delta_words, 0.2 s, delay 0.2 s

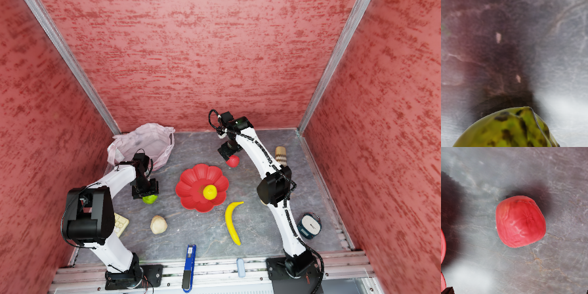R 62 711 534, 2 97 26, 78 -18 60, 85. L -336 829 364, 0 100 0, 97 0 26, 64. Camera 865, 0 78 62, 100 0 0

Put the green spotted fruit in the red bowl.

R open 1 L right 36 up 63 away 6 tipnear 1 cw 12 close 40
